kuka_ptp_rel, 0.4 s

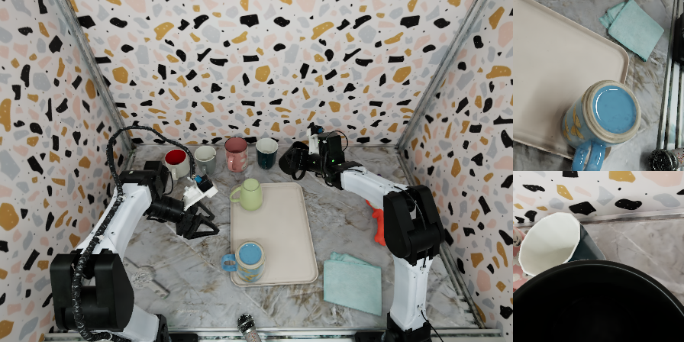R joints 17 120 87 -1 -10 21, 553 -95 151, 73 42 -54, 22 -89 -40, 81. L joints 0 87 71 -75 54 61, 257 169 216, 0 -82 -58, -87 -28 40, 62. Camera -120 64 882, 64 -2 -77, -1 -100 1

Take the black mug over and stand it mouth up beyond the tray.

R: PTP_REL {A1 -0.79, A2 10.20, A3 15.59, A4 -12.62, A5 3.22, A6 -15.09}
R: GRIP(39.6)
L: PTP_REL {A1 -1.84, A2 -3.94, A3 -7.15, A4 5.65, A5 -3.31, A6 7.96}
L: GRIP(62.5)
